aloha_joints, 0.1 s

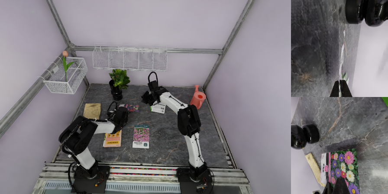R joints 29 128 109 -35 -21 65, 472 23 117, 32 57 -75, -38 -65 -66, 0. L joints -29 97 38 26 -23 -103, 401 155 75, 86 -3 -52, 52 -3 86, 2. Camera -127 2 867, 65 0 -76, 2 -100 2
[-0.503, 1.689, 0.669, 0.448, -0.402, -1.804, 0.02, 0.505, 2.230, 1.901, -0.610, -0.365, 1.134, 0.00]

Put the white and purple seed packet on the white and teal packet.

[-0.501, 1.678, 0.655, 0.456, -0.388, -1.796, 0.00, 0.505, 2.233, 1.902, -0.610, -0.362, 1.136, 0.00]
